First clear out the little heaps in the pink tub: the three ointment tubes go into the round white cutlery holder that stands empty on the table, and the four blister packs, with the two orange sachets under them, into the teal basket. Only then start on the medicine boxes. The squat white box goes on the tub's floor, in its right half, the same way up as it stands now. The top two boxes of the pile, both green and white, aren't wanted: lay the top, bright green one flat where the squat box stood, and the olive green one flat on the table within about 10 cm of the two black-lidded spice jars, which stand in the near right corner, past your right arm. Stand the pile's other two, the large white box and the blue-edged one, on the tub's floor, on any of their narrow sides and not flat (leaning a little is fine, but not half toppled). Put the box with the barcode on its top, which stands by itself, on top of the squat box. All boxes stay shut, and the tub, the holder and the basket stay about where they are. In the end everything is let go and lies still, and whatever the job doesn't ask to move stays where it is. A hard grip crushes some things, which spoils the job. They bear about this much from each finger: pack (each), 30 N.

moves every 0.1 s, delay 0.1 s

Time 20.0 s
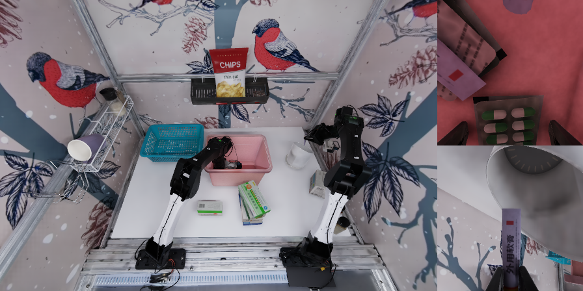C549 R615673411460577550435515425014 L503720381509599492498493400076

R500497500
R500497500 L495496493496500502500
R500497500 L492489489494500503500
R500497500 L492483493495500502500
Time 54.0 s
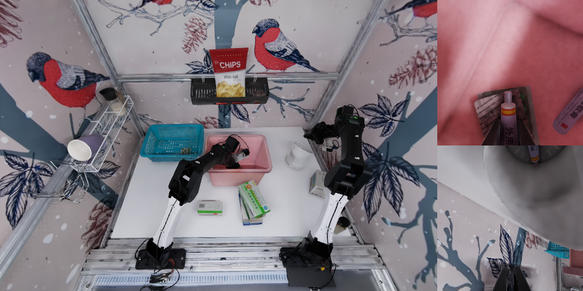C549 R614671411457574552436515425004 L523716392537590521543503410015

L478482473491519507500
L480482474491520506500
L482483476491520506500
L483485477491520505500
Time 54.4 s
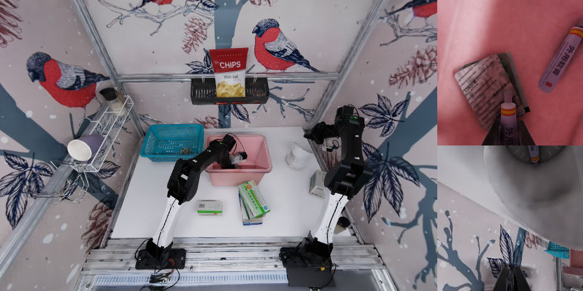C549 R614671411457574552436515425004 L517715386532595508528498404015

L483492478491519506500
L482500476489518507500
L485505479490516506500
L488505482491514505500
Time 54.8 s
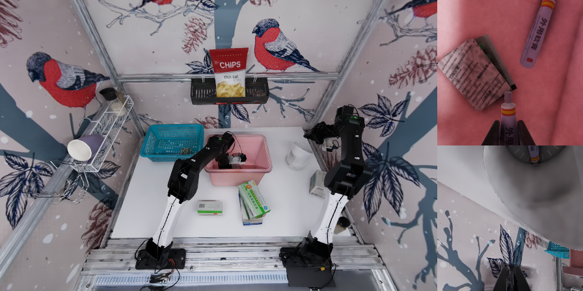C549 R614671411457574552436515425004 L513713382526596498512494401015

L492505487494510503500
L495505492496507501500
L497504495497504500500
L497505495497503499500
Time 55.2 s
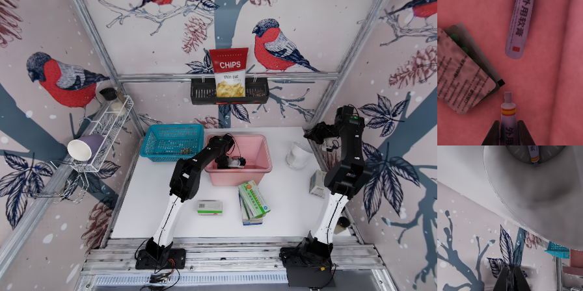C549 R614671411457574552436515425004 L511715380523597492504491401015

L497507494497502500500
L497507494497501500500
L497506494497501499500
L498506495497501499500
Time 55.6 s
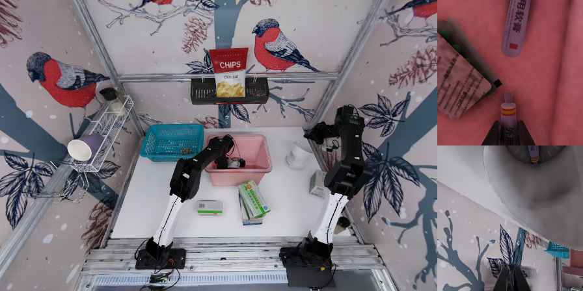C549 R614671411457574552436515425004 L511718379522597490503490401015

L498504495
L499500497
L499500496
L498500496
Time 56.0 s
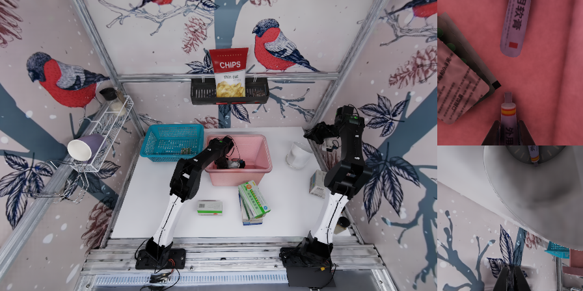C549 R614671411457574552436515425004 L510719379522597490503489401015

L498500496
L498500495
L499500495
L499500495
L500499496
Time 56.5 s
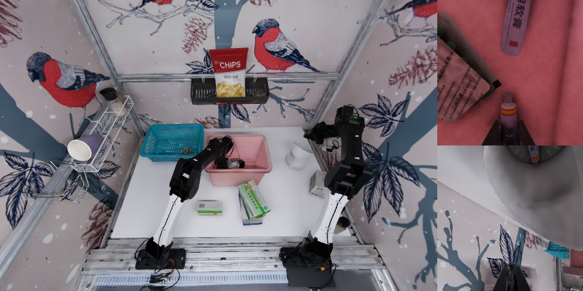C549 R614671411457574552436515425004 L510719379522597490502489401015

L500499497
L499500498
hold
hold
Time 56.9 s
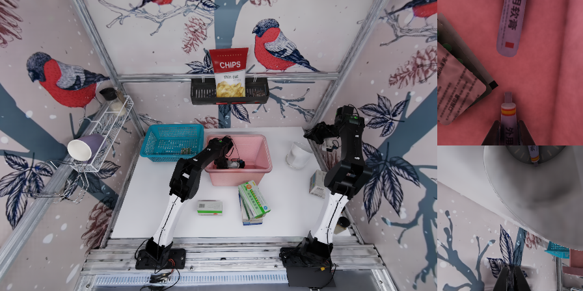C549 R614671411457574552436515425004 L510719378523597488502488401015

hold
hold
L500500500500500500518
L500500500500500500518
L500500500500500500510
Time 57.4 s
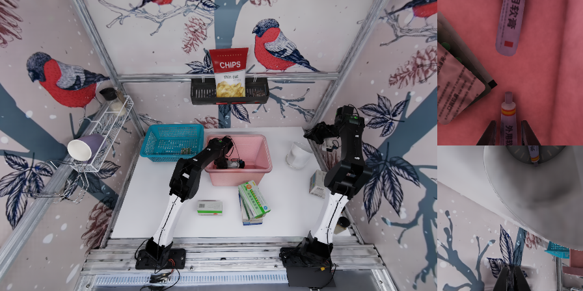C549 R614671411457574552436515425004 L510719378523597488502487401027

hold
L499493500500500501500
L498485499
L500478503502499501500
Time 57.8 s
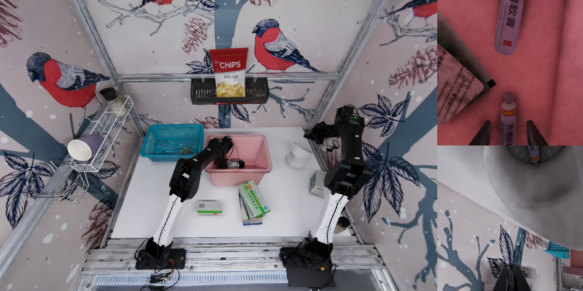C549 R614671411457574552436515425004 L510719378522597487502486401032

L503473508504497499500
L510477517508490496500
L515483523510484494500
L518485526511480492523
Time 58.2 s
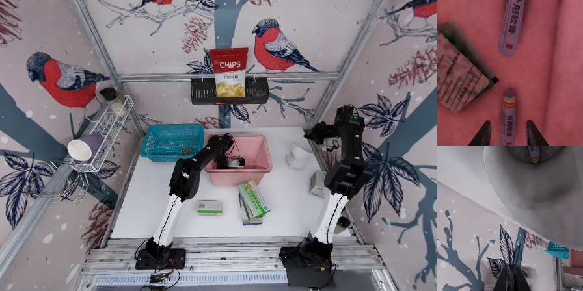C549 R614671411457574552436515425004 L511715379523597489505487401032

L521484527512478491523
L522479527514478490532
L523474529515478489521
L524469530517478489512
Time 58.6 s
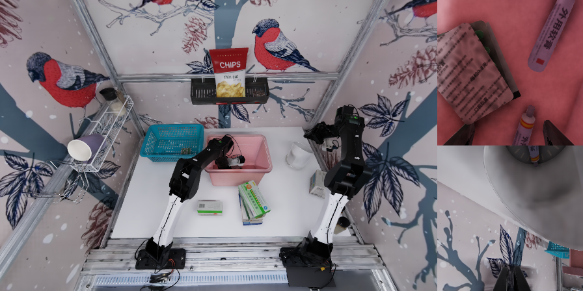C549 R614671411457574552436515425004 L513719383528596497524490403070

L525468529517479489500
L521469524515484491500
L520470523514485492500
L518471522514485492500
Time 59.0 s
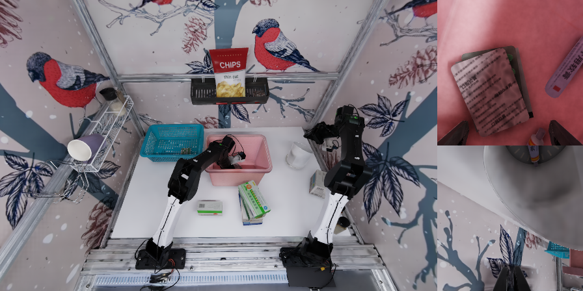C549 R614671411457574552436515425004 L517719387533594508539494408076

L516471520513486492500
L516471518513486492500
L517469519514487492500
L516469518513488493500
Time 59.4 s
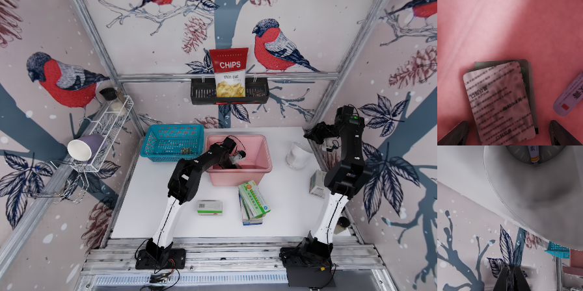C549 R614671411457574552436515425004 L519720389534593515549496413076

L516468517513489493500
L514468516512491494500
L512469514511493494500
L511469513511495495500
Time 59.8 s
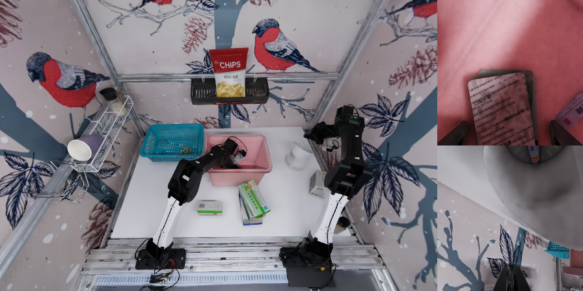C549 R614671411457574552436515425004 L521720390534592520556497417076

L510469512511496495500
L510469511510497496500
L510468511510497496500
L510468511510497496500
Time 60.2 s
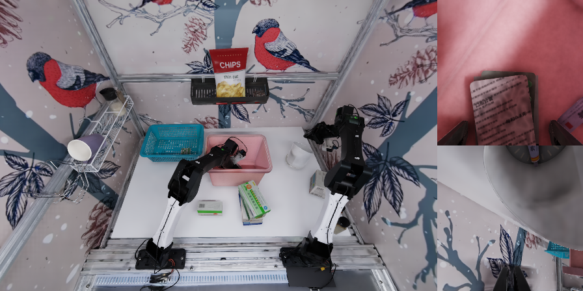C549 R614671411457574552436515425004 L521720391534591521557498418076

L509470511509498496500
L507478509507498497500
L502492505503499498500
L500502502
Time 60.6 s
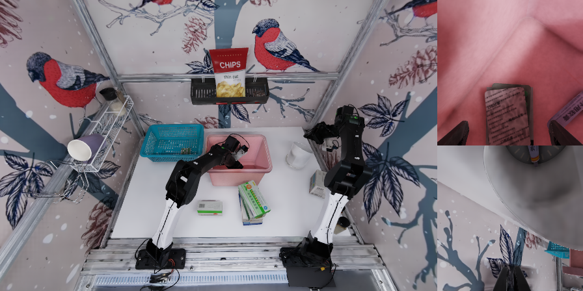C549 R614671411457574552436515425004 L524712393537588530559502419076

L499505500
L499505499
L499505499
L499505499
L499505499
L499505499
L499505499
L500505499
L500505499
L500504498
L500504499
L500504499
L500504499
L500504499
L500503499
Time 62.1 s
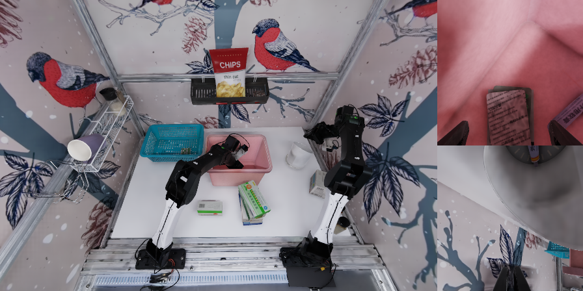C549 R614671411457574552436515425004 L524712394538587530559502419076

L500502499
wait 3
L500506500499499501500
L500512500498499501500
L500513500
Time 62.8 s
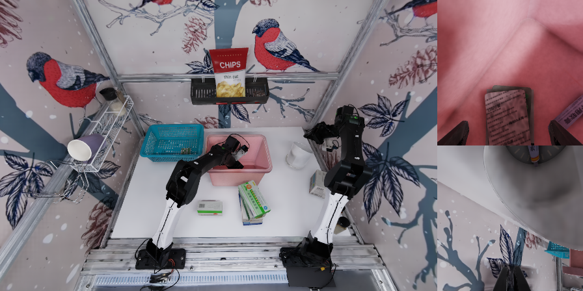C549 R614671411457574552436515425004 L524713393537588529559502419076

L500512501498499501500
L501508502
L502507503499499500500
L502504503
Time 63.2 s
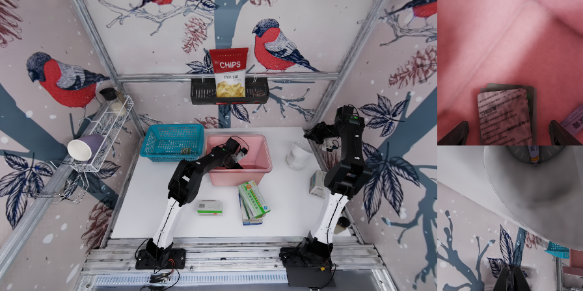C549 R614671411457574552436515425004 L524718393536590527559501419076

L502503504
L502503503
L502503503
L502503503
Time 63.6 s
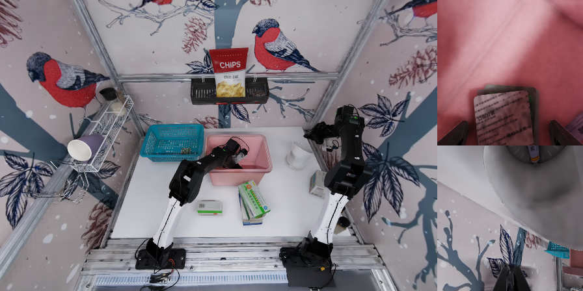C549 R614671411457574552436515425004 L524720393535590526559500419076

L502502503
L502500503
L502500503
L502501503
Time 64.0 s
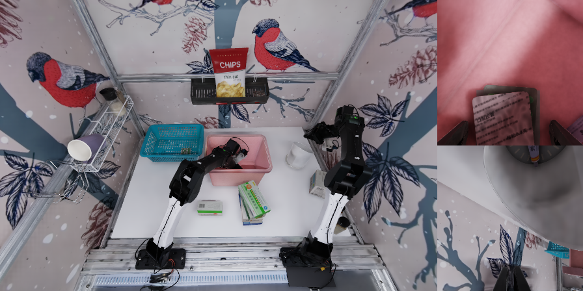C549 R614671411457574552436515425004 L524721393535590526559500419076

L502501502
L502501502
L501501502
hold
L500502500
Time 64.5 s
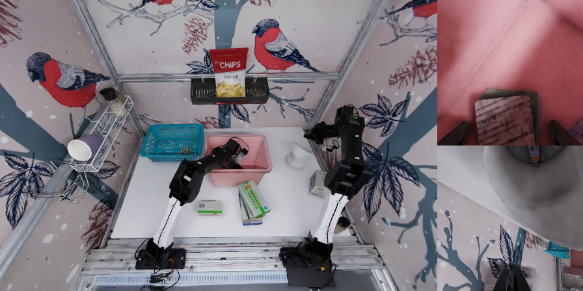C549 R614671411457574552436515425004 L524720394536589527559501419076

L499502499
L499502499
L499502499
hold
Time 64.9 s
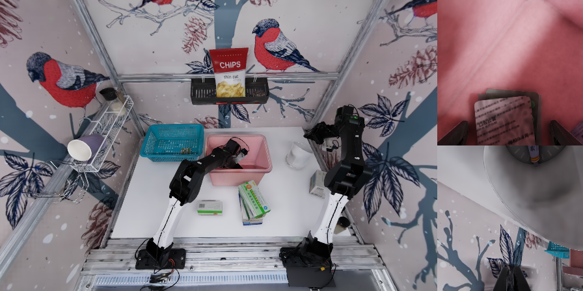C549 R614671411457574552436515425004 L524721394536589527559500420076

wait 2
R496498500503496498500 L500502499499500500495
R492496501507492496500 L500503499499500500495
R484492500511486493500 L500503499499500500494
R477483499516482491500 L499503500500500501494
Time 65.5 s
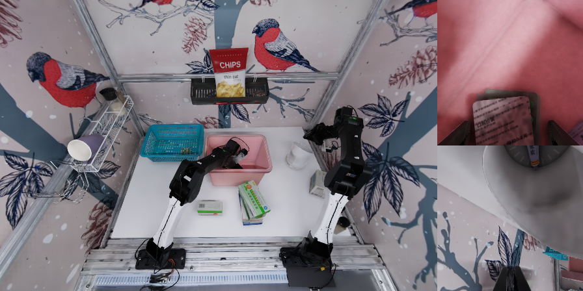C549 R614674411456575550438516423004 L525721394536589527559500419072

R469473498520478490500 L499503500500500501494
R465469497521476490500 L499503499500499501494
R465470497521476490500 L498502499499499501494
R467475497520476491500 L497501498499499501494
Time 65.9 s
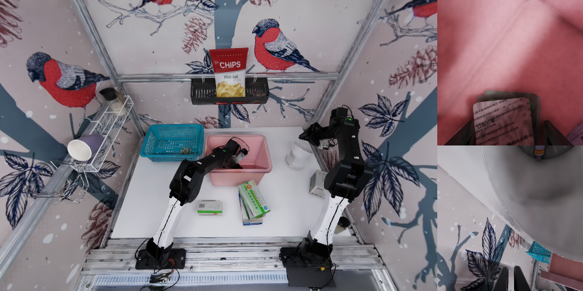C549 R606671410453572551455530416004 L525721394537589527559500420063

R467479496519476491500 L496494497499500502494
R467479496519476491500 L497487496498500502494
R466479495519475491500 L496479494498500502494
R465477494520475491500 L495470493498501502495
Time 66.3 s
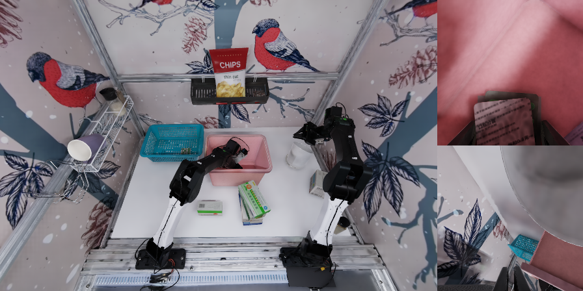C549 R597668409448569550478545414004 L524721393536589526560499420059

R468477494519477491500 L494457492498502501507
R470478494518478492500 L494444490498504500500
R476479496516482493500 L496437491499505498500
R477481495515483494500 L495427492501506496500
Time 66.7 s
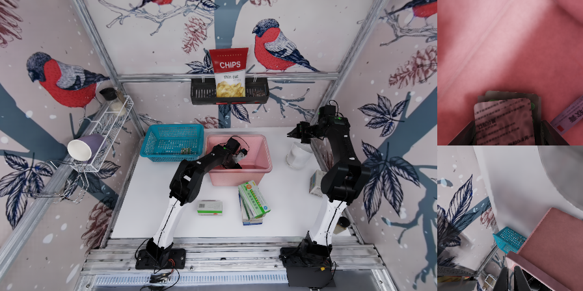C549 R588666408443567547500557418004 L523718390533592520559496419059

R477481495515483495500 L494422492502507495500
R476480494515483495500 L492422492503507495500
R475480493515482495505 L491422493503507495500
R475481493514482494505 L489424492503506495500
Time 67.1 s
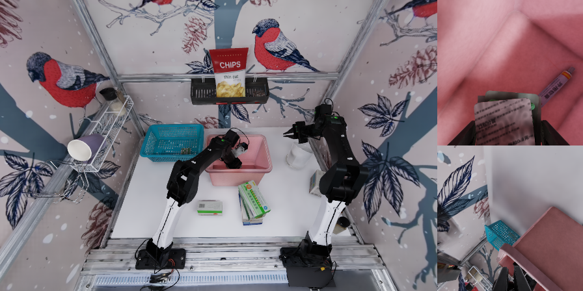C549 R583664408440566545515565425005 L522703389536592517556494417059

R475481493514482495500 L487426492504506495500
R475480492514483495509 L485427492505506495500
R476479493514483495509 L483426493506506495500
R476479492514483495505 L483425494508505494500
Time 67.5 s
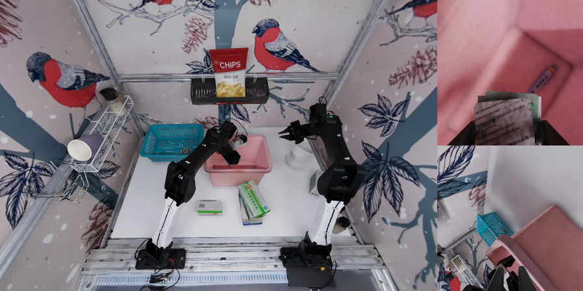C549 R577663407438566542530570435015 L519689390539590517553493415059

R476478492514483495510 L480427495509504494500
R476481492514482495510 L476432495510503495500
R476482492514482495505 L474432496511503494500
R474483492515481494505 L469433498513502495500
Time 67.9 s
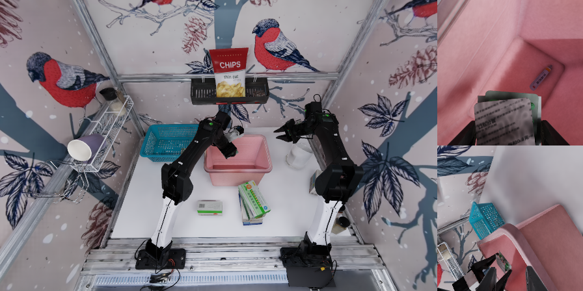C549 R571661406436566539544574448027 L514676392542588522552496415059

R471486492515479494505 L466434500514501495500
R477488493512483496500 L474445498512501496500
R477490494512482495500 L473451500511501496500
R476494494513481494500 L470455502511500497500
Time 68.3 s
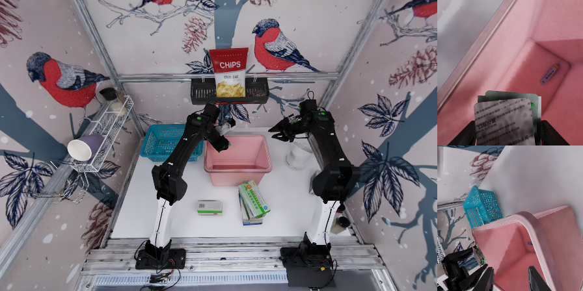C549 R564657404433565536556576466031 L505666395543585529554501416059

R472497495514478493500 L464458505511499498500
R468502494514477492500 L458458508512497498500
R469506495514477491500 L458460508512497499500
R471509495514477491500 L460464508511497499500
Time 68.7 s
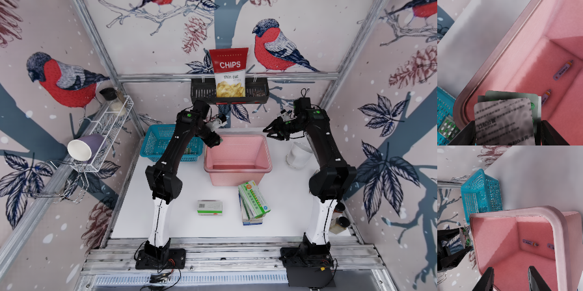C549 R555655402431565532566575489031 L494663400542584534558504419059

R473510496515477491500 L462471510510498500500
R474511497516477490500 L463476511509498500500
R474512497516477490500 L463480512509498500500
R473513497516477490500 L464483514508498500500
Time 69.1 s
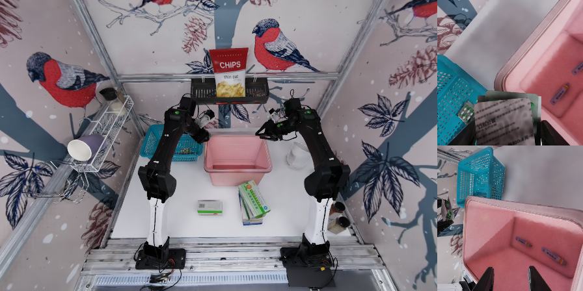C549 R547657400430567526571568515031 L480661405538584539564508423059

R473515497516477490500 L466488515508498500500
R473516497516477491500 L467491517508498500500
R473517497516477491500 L468498519507498500500
R473518498516477491500 L469503520507497500500
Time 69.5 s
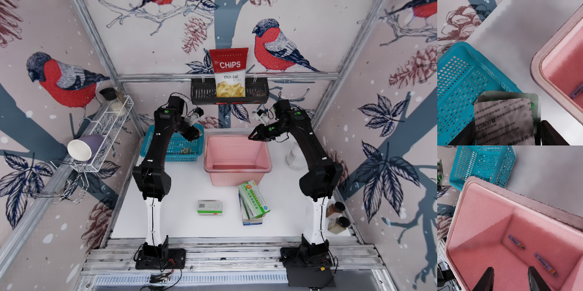C549 R538660398431570520571558541031 L468662410534583544568510428059

R473521499516477491500 L470509520506497500500
R473523499517477491500 L470513520506497500500
R473524499517477492500 L471510520507497500500
R473526499517476492500 L471511520507497499500
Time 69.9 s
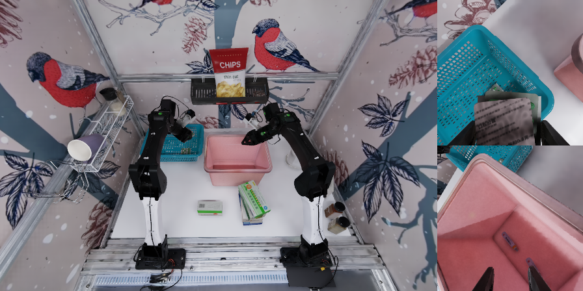C549 R530665396434573515563544563031 L457669414531584546573510432059

R474531498516476492500 L473511520506497499500
R474536498515476492500 L474513521506497499500
R476542495514476492500 L475517521504496500500
R476543495514476493500 L476520520503496500500
